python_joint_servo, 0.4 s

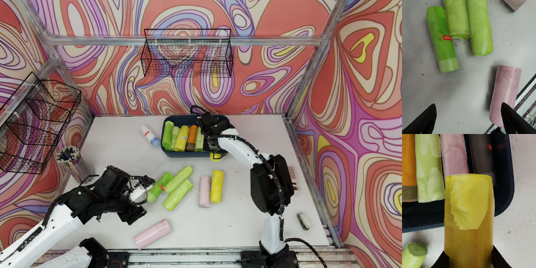R joints 29 113 96 -54 16 34, 418 -128 127, 41 -8 -91, -14 -99 3, 36. L joints -35 52 44 -56 5 15, 166 169 136, 29 -32 -90, -76 -65 -1, 75. Camera -119 -61 885, 63 0 -77, -1 -100 0
right.servo_j([0.508, 1.964, 1.672, -0.939, 0.278, 0.589])
right.gripper.move(0.036)
left.servo_j([-0.609, 0.906, 0.766, -0.983, 0.084, 0.254])
left.gripper.move(0.075)

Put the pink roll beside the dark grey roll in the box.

right.servo_j([0.334, 2.163, 1.948, -0.936, 0.145, 0.305])
right.gripper.move(0.000)
left.servo_j([-1.086, 0.527, 0.598, -1.177, -0.016, 0.002])
left.gripper.move(0.076)
